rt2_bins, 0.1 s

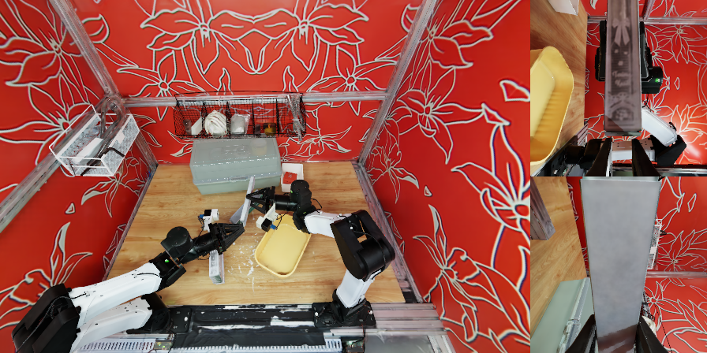R 327 -5 228, 17 98 -1, 2 1 100, 32. L 209 25 230, 42 -91 -3, 3 -3 100, 16. Camera -134 -63 859, 67 0 -74, -3 -100 -3

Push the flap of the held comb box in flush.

0 128 128 128 128 128 128 183 130 127 128 128 128 128 213
